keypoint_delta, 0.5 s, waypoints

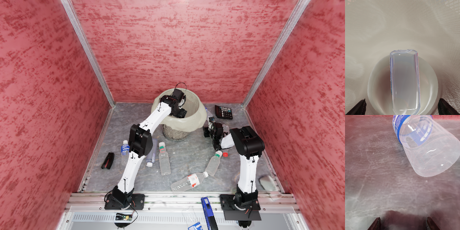R 271 869 604, -16 49 86, 98 0 18, 44. L 48 728 611, 24 88 41, 86 0 -50, 76. Camera 882, 1 77 64, 100 -1 0

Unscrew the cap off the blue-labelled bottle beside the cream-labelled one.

R504452488494500500503500502 L484423475518484522511482528
